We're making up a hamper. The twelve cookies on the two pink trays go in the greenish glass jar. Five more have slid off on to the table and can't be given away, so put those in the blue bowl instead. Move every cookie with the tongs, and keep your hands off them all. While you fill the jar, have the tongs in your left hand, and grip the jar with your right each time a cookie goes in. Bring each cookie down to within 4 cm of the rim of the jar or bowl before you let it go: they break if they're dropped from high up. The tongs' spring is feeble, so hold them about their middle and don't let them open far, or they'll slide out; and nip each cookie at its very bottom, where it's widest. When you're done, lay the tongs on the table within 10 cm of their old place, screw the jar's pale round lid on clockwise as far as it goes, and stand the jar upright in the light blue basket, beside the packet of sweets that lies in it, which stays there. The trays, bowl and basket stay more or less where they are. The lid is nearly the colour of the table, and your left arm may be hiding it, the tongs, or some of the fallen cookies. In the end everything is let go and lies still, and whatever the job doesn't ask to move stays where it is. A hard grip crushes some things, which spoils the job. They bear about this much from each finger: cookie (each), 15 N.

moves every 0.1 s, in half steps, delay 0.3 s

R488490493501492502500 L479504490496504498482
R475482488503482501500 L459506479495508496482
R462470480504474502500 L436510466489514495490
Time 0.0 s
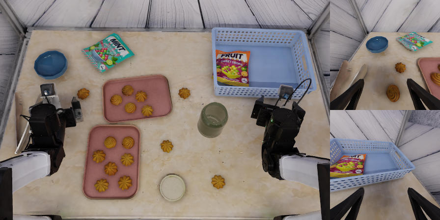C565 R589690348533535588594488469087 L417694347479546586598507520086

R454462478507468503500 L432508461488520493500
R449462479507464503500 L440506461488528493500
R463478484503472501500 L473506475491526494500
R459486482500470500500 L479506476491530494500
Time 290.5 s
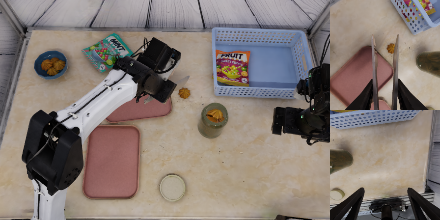C565 R586674317503599515598500481086 L501689354526591533582497443040

L523522484500504510500
L519516489500502507500
L512514492502502506500
L507518493500500507500
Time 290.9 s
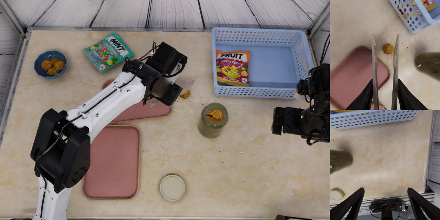C565 R586674317503599515598500481086 L505693353525592531581497442040

L507520493500502507500
L508526490500502507500
L508522490502502506500
L506514491502502506500
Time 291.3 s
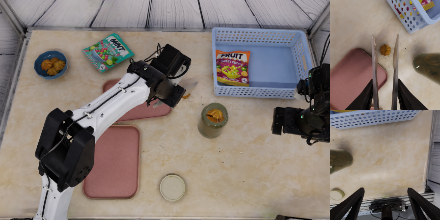C565 R586674317503599515598500481086 L507694353526592531581497441040

L503512491502500506500
L499514488500500507500
L499514488501500509500
L497514488501500509500
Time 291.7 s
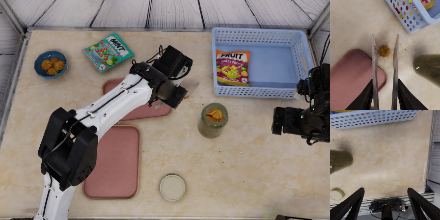C565 R586674317503599515598500481086 L509695353526591531581497441040

L497514488500502507500
L494514492499500506500
L492510496
L494504499
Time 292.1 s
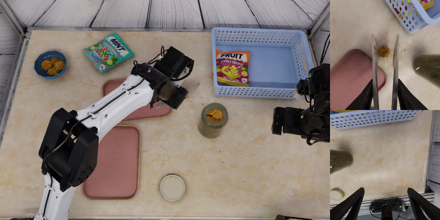C565 R586674317503599515598500481086 L509696352525591532580499441040

L496502498
hold
hold
hold
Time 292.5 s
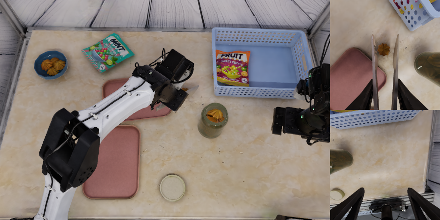C565 R586674317503599515598500481086 L509697352523592532581500441040

L499508503
L502514506
L501520509
L504520509
L502522506
L502522503
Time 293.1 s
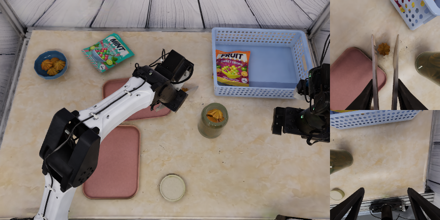C565 R586674317503599515598500481086 L509698352523592531581500441040

L501522504
L502518503
L502514503
L502508503
